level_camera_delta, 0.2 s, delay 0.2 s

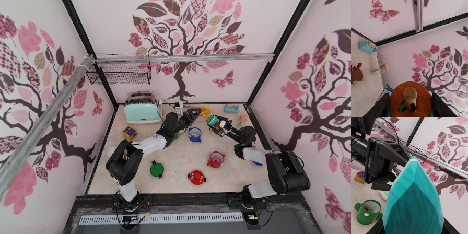R 199 614 488, -83 -18 54, 54 -52 66, 58. L 116 592 527, 81 -5 59, 15 -95 -27, 54. Camera 879, -1 76 65, 100 1 0

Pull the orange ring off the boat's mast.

R501500502538512476459 L501501499500501500459
